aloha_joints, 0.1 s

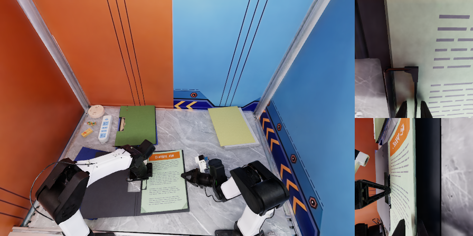R joints 19 102 18 49 -45 54, 260 -90 27, 32 85 -42, 1 -44 -90, 12. L joints -35 105 64 -46 5 -39, 258 101 21, 1 -12 -99, 7 -99 12, 15. Camera -56 -40 835, 65 -2 -76, -2 -100 1
[-0.615, 1.828, 1.123, -0.798, 0.090, -0.688, 0.16, 0.335, 1.785, 0.309, 0.847, -0.777, 0.944, 0.13]

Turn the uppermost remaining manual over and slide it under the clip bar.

[-0.568, 1.657, 1.107, -0.885, 0.119, -0.657, 0.15, 0.219, 1.743, 0.320, 0.714, -0.878, 0.826, 0.13]
